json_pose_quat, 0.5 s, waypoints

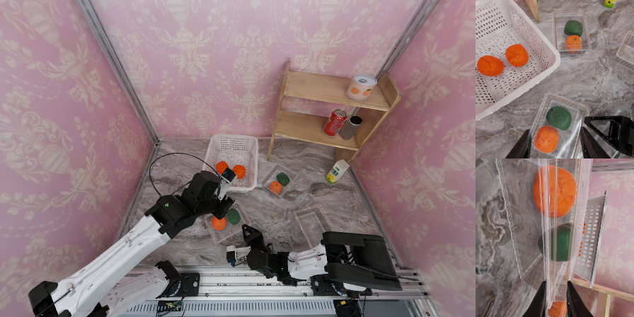R 179 34 60, 83 43 -35, 31 17 94, 21. L 234 105 231, 53 -45 -72, -65 -76 0, 50. Camera -53 66 798, 63 0 -77, 0 -100 0
{"right": {"position": [0.179, 0.034, 0.060], "rotation": [0.297, 0.426, 0.703, 0.486], "gripper": 0.021}, "left": {"position": [0.234, 0.105, 0.231], "rotation": [0.130, 0.869, -0.322, 0.352], "gripper": 0.050}}

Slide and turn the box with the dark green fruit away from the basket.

{"right": {"position": [0.190, 0.030, 0.060], "rotation": [0.208, 0.291, 0.771, 0.527], "gripper": 0.015}, "left": {"position": [0.234, 0.106, 0.230], "rotation": [0.132, 0.869, -0.323, 0.351]}}
